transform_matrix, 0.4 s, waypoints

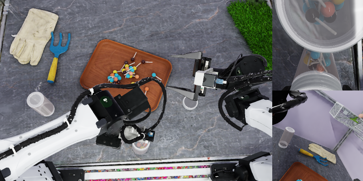R 261 -65 254, 16 99 4, 85 -16 50, 82. L 130 101 115, 0 0 -100, -97 25 0, 55. Camera -17 46 864, 35 -2 -94, -4 -100 1
right matrix: -0.495 0.854 0.157 0.261 0.042 -0.158 0.987 -0.065 0.868 0.495 0.042 0.254; gripper: 0.082
left matrix: -0.247 -0.969 0.002 0.130 -0.969 0.247 0.004 0.101 -0.005 -0.001 -1.000 0.115; gripper: 0.055

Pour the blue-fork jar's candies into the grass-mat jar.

right matrix: -0.494 0.855 0.157 0.261 0.042 -0.158 0.987 -0.065 0.868 0.494 0.042 0.254
left matrix: -0.209 -0.974 0.091 0.169 -0.968 0.193 -0.160 0.120 0.138 -0.121 -0.983 0.175; gripper: 0.014
